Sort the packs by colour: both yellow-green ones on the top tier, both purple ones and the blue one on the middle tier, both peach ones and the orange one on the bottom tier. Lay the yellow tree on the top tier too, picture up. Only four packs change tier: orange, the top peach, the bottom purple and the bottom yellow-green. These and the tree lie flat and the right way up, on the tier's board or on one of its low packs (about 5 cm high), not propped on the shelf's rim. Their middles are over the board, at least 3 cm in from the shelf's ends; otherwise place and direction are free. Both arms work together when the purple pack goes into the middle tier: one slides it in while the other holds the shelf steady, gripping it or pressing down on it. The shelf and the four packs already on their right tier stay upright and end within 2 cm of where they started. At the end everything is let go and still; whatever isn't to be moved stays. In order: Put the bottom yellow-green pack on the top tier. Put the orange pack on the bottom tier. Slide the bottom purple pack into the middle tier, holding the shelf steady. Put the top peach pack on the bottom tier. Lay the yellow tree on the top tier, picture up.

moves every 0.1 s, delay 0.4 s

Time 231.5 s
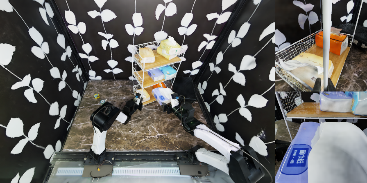C551 R552665363456524587589500545082 L515691385556515582583500444006

R489452494 L501507499
R493458496502503502490 L501507499
R495464497501503501490 L501507498
R495473498499503500490 L501507498
R493473497 L501507499
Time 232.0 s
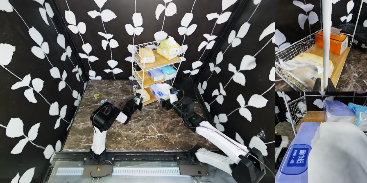C551 R547651362456524586589499545082 L515691385556515582583500444006

R494471497 L501507499
R497473496502503502490 L501507499
R499476497502503502490 L501507498
R500480498502503502490 L501507498
R501480498502502502490 L501507498
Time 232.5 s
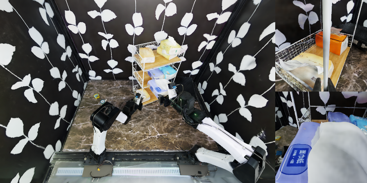C551 R542641362456525586589499545082 L515691385556515582583500444006

R500479498502502502490 L501507499
R499477497503502502490 L501507498
R498475497503501503490 L501507498
R499476497503501503490 L501507498
R501479498503502503490 L501507498
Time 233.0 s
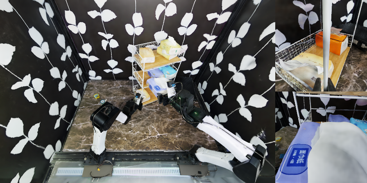C551 R541638361458526587590499544082 L515691385556515582583500444006

R501482498503502502490 L501507499
R502484498503502502490 L501507499
R502484498503501503490 L501507499
R503483498503501503490 L501507499
R502482498503501503490 L501507499
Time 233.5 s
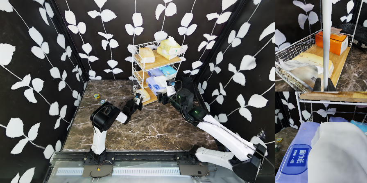C551 R539635361457526587590498544082 L515691385556515582583500444006

R502483498503501503490 L501507498
R502488498502501502490 L501507498
R502494498 L501507498
R502497498 L501507498
R501497498 L501507499
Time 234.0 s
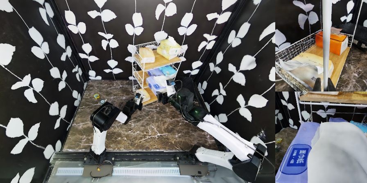C551 R539633361458525587590499544082 L515691385556515582583500444006

R501497499 L501507499
L501507498
L501507498
L501507498
L501507498
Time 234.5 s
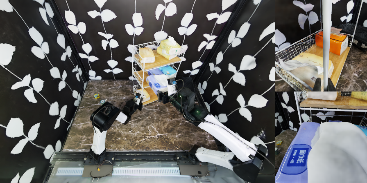C551 R540631361458523588590499543082 L515691385556515582583500444006

R497500507 L501507499
R493500515 L501507499
R487500528 L501507499
R482503538 L501507499
R481503541 L501507498
R480500542 L501507499
R480497542502497501490 L501507498
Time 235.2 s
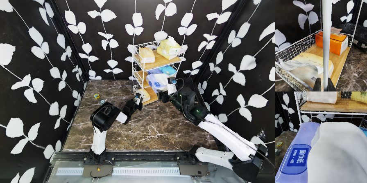C551 R539630362459523588590499543082 L515691385556515582583500444006

R481495540502497501490 L501507499
R481503534502497500490 L501507498
R479509527 L501507498
R482521519 L501507498
R486530513 L501507499
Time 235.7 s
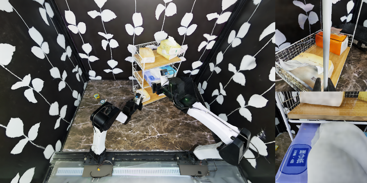C551 R532630378460525588591500542082 L515691385556515582583500444006

R492535508 L501507499
R494542505 L501507498
R495540504 L501507498
R495535504 L501507498
R495523504 L501507499
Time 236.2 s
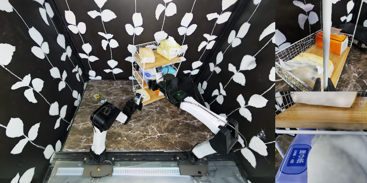C551 R527634386459524588591501542082 L515691385556515582583500444006

R496516504 L501507499
R496511503501499499515 L501507498
R496512503500499499515 L501507498
R497515502499499498514 L501507499
R497517502498499498500 L501507499
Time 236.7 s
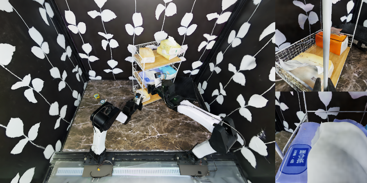C551 R527644386459524588591501542082 L515691385556515582583500444006

R497520501497499497500 L501507498
R498519500497499497500 L501507499
R500506497498499497500 L501507499
R501491495 L501507498
R504485489 L501507498
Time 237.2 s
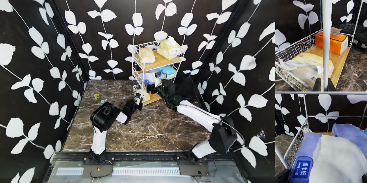C551 R526643387458521589591501542095 L515691385556515582583500444006

R506482485 L501507499
R508478482 L501507499
R510478482 L501507498
R508485486 L501507498
R507494488 L501507498
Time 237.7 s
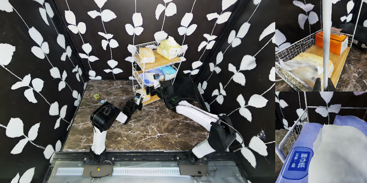C551 R526648386458525587590499543095 L515691385556515582583500444006

R507498489 L501507498
R508498487 L501507499
R509494486 L501507499
R509491486 L501507498
R508492490 L501507498
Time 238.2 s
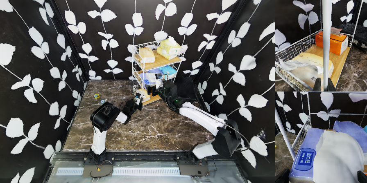C551 R527643382457523587590500544095 L515691385556515582583500444006

R507493493 L501507498
R506495495 L501507499
R506496495 L501507499
R505496495 L501507498
R505496496 L501507498
